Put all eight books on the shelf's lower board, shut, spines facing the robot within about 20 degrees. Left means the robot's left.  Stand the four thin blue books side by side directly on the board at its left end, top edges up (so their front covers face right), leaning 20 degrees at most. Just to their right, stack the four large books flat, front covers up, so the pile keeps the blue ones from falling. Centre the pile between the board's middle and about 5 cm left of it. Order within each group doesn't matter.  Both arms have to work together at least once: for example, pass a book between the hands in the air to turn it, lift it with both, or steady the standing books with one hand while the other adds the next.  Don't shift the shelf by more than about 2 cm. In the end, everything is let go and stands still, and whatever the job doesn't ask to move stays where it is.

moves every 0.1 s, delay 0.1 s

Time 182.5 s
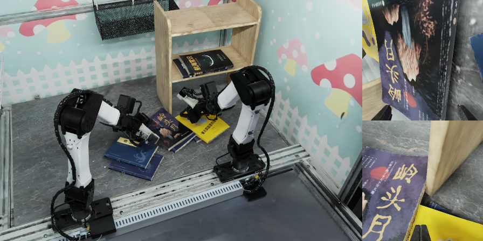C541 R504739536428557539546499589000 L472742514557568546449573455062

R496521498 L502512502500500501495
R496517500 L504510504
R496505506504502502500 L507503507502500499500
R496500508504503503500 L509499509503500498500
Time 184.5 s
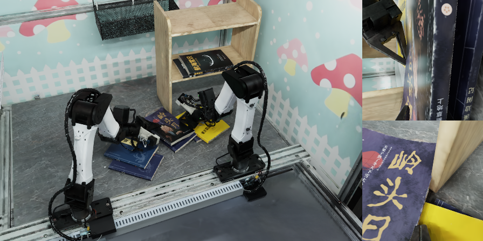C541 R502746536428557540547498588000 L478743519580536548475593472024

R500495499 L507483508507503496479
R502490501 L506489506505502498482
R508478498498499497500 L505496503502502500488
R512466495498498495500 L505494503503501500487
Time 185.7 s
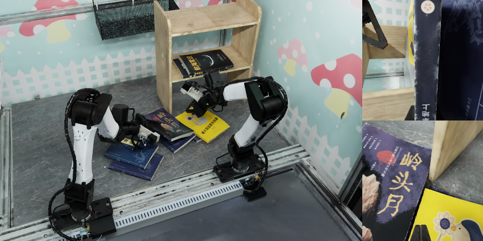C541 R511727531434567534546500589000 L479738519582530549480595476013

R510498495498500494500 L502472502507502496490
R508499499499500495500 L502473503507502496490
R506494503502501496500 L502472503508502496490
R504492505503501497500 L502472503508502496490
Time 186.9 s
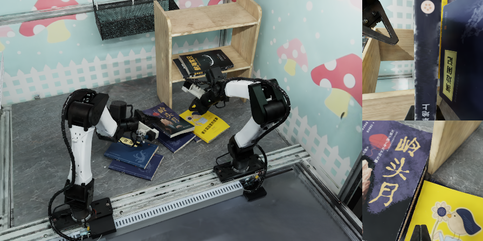C541 R514725530439572533546499589000 L479731518584525548483597481013

hold
hold
hold
hold
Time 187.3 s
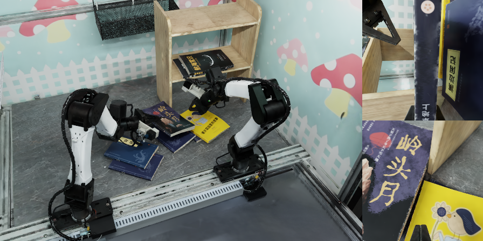C541 R514725530439572533546499589000 L479731519584524549483597482013

R512492502501503502518 L500499497500498500490
R524484504502507503518 L501497495501497500490
R530478503503508504512 L501496493501496500490
R528474500502507505517 L501495488500494501490
R525473498501505505517 L502496483499492501490
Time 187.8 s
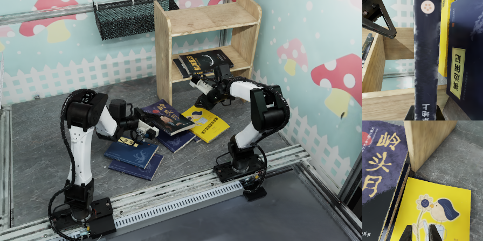C541 R522720533441569543555495583021 L479728518583522550483597484013

R522475497499505504509 L502497482499491501490
R520473497499504505516 L503493481499489501490
R520472496499504505516 L503490482500487501490
R519473496499504505508 L504488483500487501490
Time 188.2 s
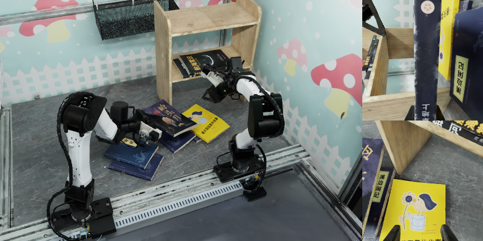C541 R532709536444565552564494577045 L481724512581522555484597485013

R522468496500506506516 L510480481501484501490
R525463497501507507516 L514476479501481501490
R529458498501509507523 L521472480500479501490
R529455498502508508516 L522472486500478501490
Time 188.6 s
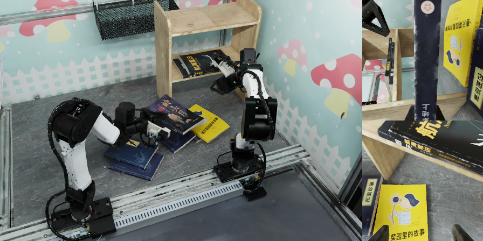C541 R543697538449560562574493567067 L489712504576517562486599491013

R527457498501508508508 L522476499499477501490
R527460498500508509500 L524473509499476501490
R526462499500507510500 L526468518501476501490
R527461499501507510500 L528467521502477500490
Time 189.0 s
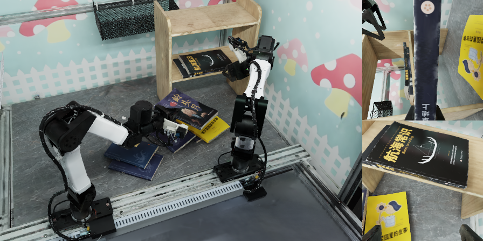C541 R556679540457553573583492554079 L502700498569514571488599493013

R527460500501507510500 L529473529501478501490
R526459500502507510500 L528483534500479502490
R513476499500503509500 L523490537499480503490
R500493498498499508500 L518493538499481502490
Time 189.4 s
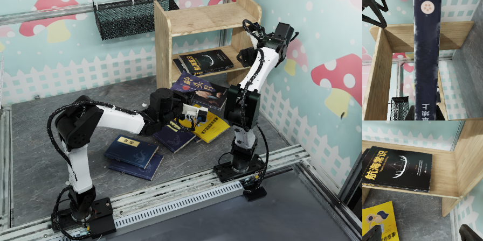C541 R569663541466547582591493542079 L515685505558507581492600497013

R492505497497496508500 L513495533499484502490
R492506499497497506500 L511496535499485502490
R493505500498497505500 L511497538499486502490
R493505500498497505500 L510498538500486501490
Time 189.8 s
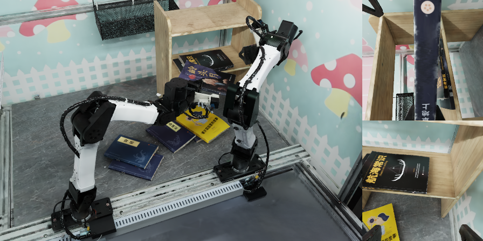C541 R569662540465546582591495541079 L522679515549506587493600497013

R495506500498498505500 L507501540499486501490
R497506500498498504500 L501504545499485501490
R498506500498499503500 L498504545499485501490
R499505500 L496506546499484500490
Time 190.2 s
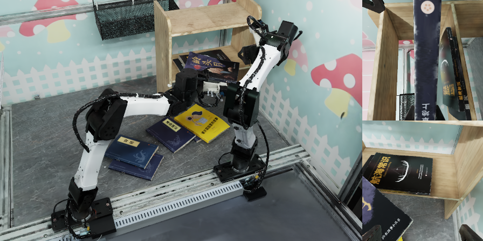C541 R568662540462545581590498543079 L527675527541503591495600499013

R500504500 L496508546498484500490
L498510543498485499490
L497514543497484498490
L496517542497484497490
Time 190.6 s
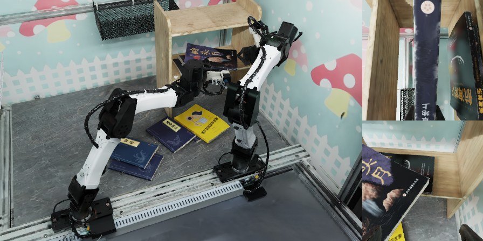C541 R568663540461546580590500544079 L528672540530501595498600500013

L496518531497486498490
L496526525495488500490
L498530520494490501490
L500530520495491501490
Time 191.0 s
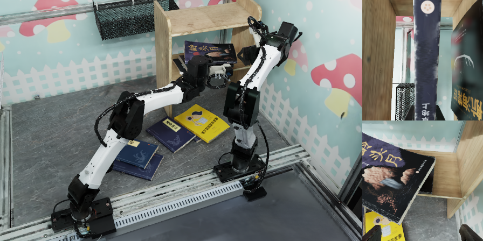C541 R568663540461546580590500544079 L528674550521500598501600500013

L499528515495492501490
L496529511495493502490
L495528509496494502490
L495525508497495501490
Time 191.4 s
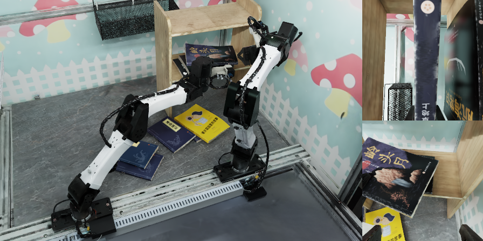C541 R568663540461546580590500544079 L530678553519503598501600497013

L496525508497495501490
L496524507497495500490
L497525506498495500490
L497525505498495500490
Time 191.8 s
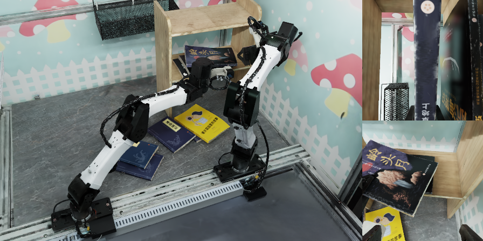C541 R568663540461546580590500544079 L529680554518504598501600496013

L496526505498495501490
L496525505498495501490
L496525505498495501490
L496524505498495500490
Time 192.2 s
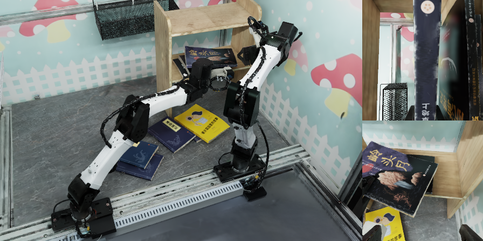C541 R568663540461546580590500544079 L530681554518504598501600495013

L496524505498495500490
L496524505498495501490
L497522504498496501490
L497515503499497501490
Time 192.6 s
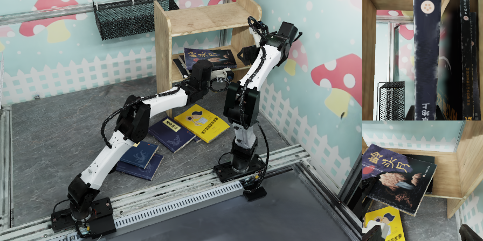C541 R568663540461546580590500544079 L529684555516505599501600494013

L498505501
L498495500
L499493500
L500495500
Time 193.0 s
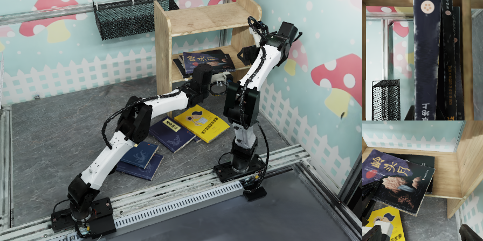C541 R568663540461546580590500544079 L529688555514506599500600494013

L500496499
L500496499
L500496499
L500497499
L500496499
L500497499
L500497499
L500497499
L500497499
L500497499
L500496500
L500496499
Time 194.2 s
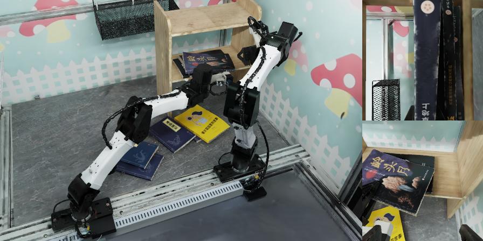C541 R568663540461546580590500544079 L528688555513506599500600494013

L500496500
L500496499
L500496500
L500498499500500500514
L500500499
L500502498500500500517
L500506497499500501506
L500507497499501501519
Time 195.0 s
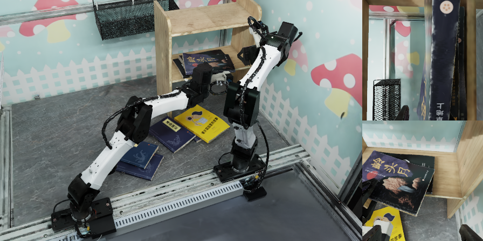C541 R568663540461546580590500544079 L528688555514505599502600495030

L500504497499501501517
L499501494499500501517
L499505492497500503509
L499510483496500504500
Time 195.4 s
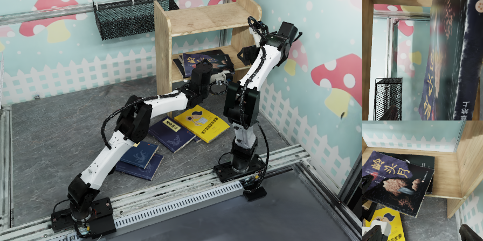C541 R568663540461546580590500544079 L528686555514502599504600497054

L499512476496500504500
R495503500501501500500 L497510465497500503500
R490506499503502501500 L499508457497500503500
R491504499503502501500 L501508467497500503500
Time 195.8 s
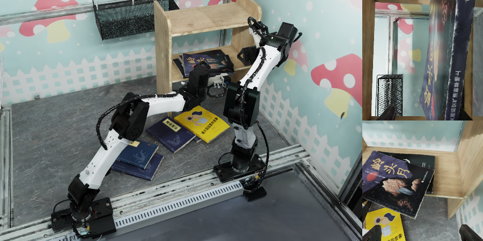C541 R567665540461546580590501544079 L525686548514504599503600496056

R487501499507504500500 L492513472494504504500
R483503502511506500500 L481523475490507507500
R474512501513508502500 L474535475487510510500
R474510503516510504500 L478534477486513510500
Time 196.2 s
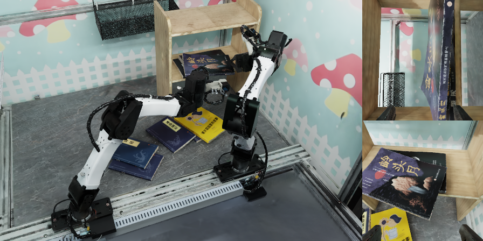C541 R559671538459543580589502545079 L522685537518506598501600494056

R486499507516511503500 L488533483487512508500
R489496510518513505500 L492539483486513510505
R487497511521514506500 L493548482484514512505
R489499509518513506500 L493551483483512512500
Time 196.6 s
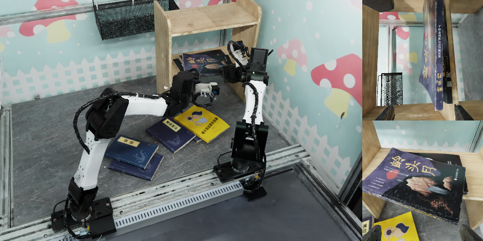C541 R548679536459533585590500543079 L515685531528511595498599489059

R490496510518513507500 L493551484483513513500
R490488513521515507500 L493551483482514513500
R491491512518513507500 L494551484483513512500
R495491514518512508500 L494555485482514513500
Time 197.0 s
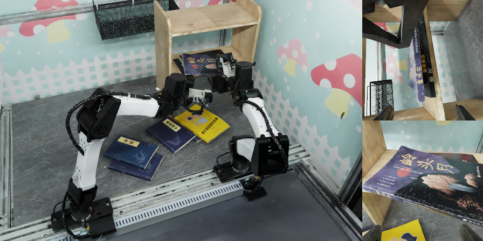C541 R538688536459524588590499543079 L512691528538521590491598481060

R502486519520513509500 L495558484482515514500
R501483520518511508500 L496564484480517516505
R499479519515508507500 L497566484480518517505
R502469523514507507500 L500566485480518516500
